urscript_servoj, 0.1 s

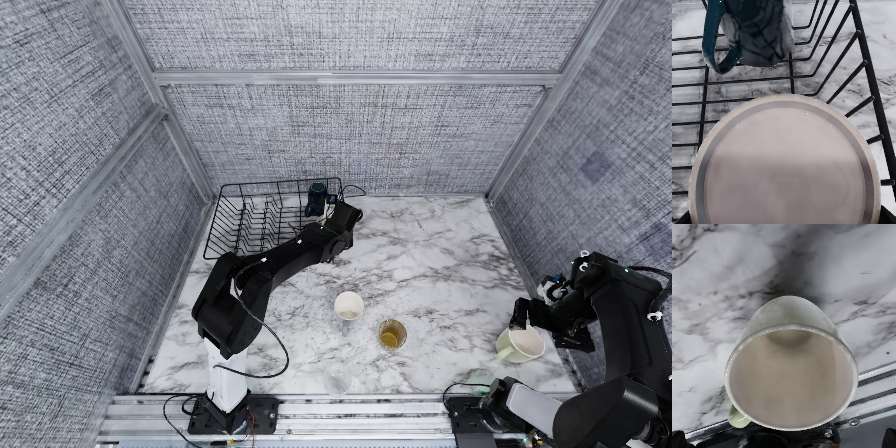R joints -34 70 58 -80 0 -11, 144 -400 148, -1 1 -100, -41 -91 0, 95. L joints -34 112 84 -23 -28 -26, 455 84 138, 72 8 -69, 5 -100 -7, 82. Camera -61 65 795, 64 0 -77, 0 -100 0
servoj([-0.6014, 1.2157, 1.0186, -1.3956, -0.0079, -0.1838]) # right
rq_move(1) # right
servoj([-0.5974, 1.9619, 1.4575, -0.4060, -0.4952, -0.4536]) # left
rq_move(34) # left

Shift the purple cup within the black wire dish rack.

rq_move(0) # right
servoj([-0.6041, 1.9342, 1.4617, -0.3814, -0.4675, -0.4512]) # left
rq_move(120) # left
